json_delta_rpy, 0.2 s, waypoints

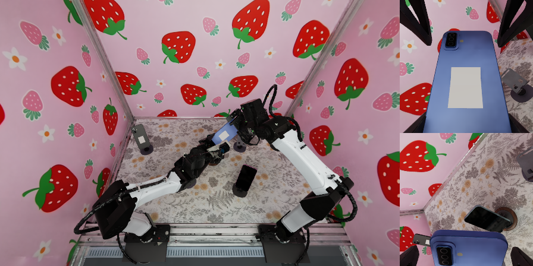R 377 -92 337, 67 25 -70, -44 -63 -64, 96. L 326 -12 289, 83 -55 -7, -47 -63 -62, 71. Camera -114 70 888, 63 0 -77, 0 -100 0

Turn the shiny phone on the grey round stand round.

{"right": {"position": {"x": 10.2, "y": 4.0, "z": -15.0}, "rotation": {"roll": -0.4, "pitch": 0.8, "yaw": -0.1}}, "left": {"position": {"x": 0.0, "y": 0.0, "z": 0.1}, "rotation": {"roll": -0.1, "pitch": 0.0, "yaw": 0.0}, "grip": 0.62}}
